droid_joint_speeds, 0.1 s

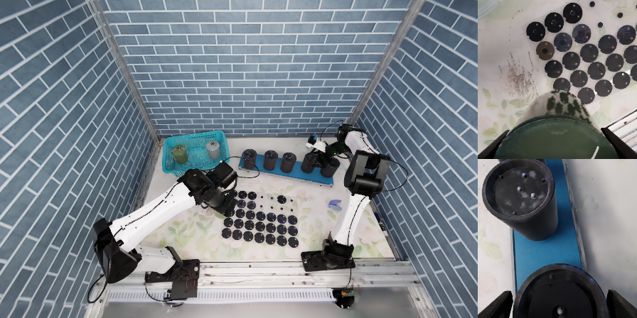R joints -20 123 105 -67 -37 -83, 443 -349 118, 25 56 -79, 91 -42 -2, 84. L joints -51 76 73 -70 -4 -15, 185 102 202, 25 -17 -95, -58 -82 0, 78. Camera -154 53 883, 63 -3 -78, -6 -100 -1

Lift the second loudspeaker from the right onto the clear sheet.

[0.00, 0.00, 0.00, 0.00, 0.00, 0.00, 0.06, 0.00, 0.00, 0.00, 0.00, 0.00, 0.00, 0.26]
